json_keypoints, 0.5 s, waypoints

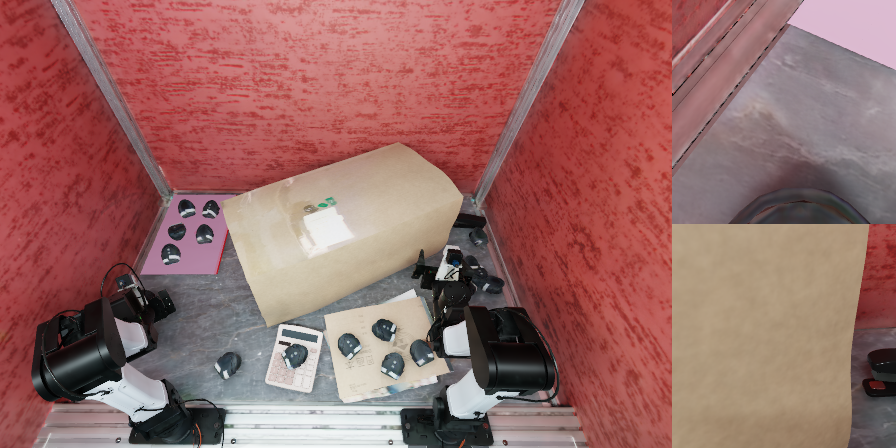R 375 -333 142, 99 -13 -5, -13 -99 -2, 91. L 296 484 16, 69 41 -60, 52 -86 0, 90. Camera -122 -45 878, 64 -1 -77, 0 -100 1
{"right": {"points": [256.1, -317.4, 147.6, 382.2, -277.7, 143.3, 367.9, -387.7, 140.8]}, "left": {"points": [213.1, 434.4, 87.5, 324.0, 437.0, 16.1, 267.4, 531.1, 16.1]}}

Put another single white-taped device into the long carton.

{"right": {"points": [256.1, -317.4, 147.6, 382.2, -277.7, 143.4, 367.9, -387.7, 140.9]}, "left": {"points": [217.4, 436.3, 88.8, 329.4, 437.6, 18.5, 273.2, 533.3, 18.4]}}
